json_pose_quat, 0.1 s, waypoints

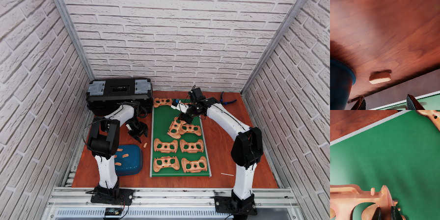R 411 -15 148, 20 51 -84, 94 -35 1, 12. L 304 196 54, -21 -33 -92, 80 -60 4, 44. Camera -110 72 900, 60 1 -80, 6 -100 4
{"right": {"position": [0.411, -0.015, 0.148], "rotation": [0.160, -0.787, -0.547, -0.235], "gripper": 0.012}, "left": {"position": [0.304, 0.196, 0.054], "rotation": [0.105, 0.877, 0.436, -0.170], "gripper": 0.044}}

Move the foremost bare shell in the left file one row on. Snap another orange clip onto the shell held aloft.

{"right": {"position": [0.411, -0.016, 0.147], "rotation": [0.160, -0.788, -0.547, -0.233], "gripper": 0.000}, "left": {"position": [0.302, 0.195, 0.048], "rotation": [0.112, 0.826, 0.517, -0.195]}}
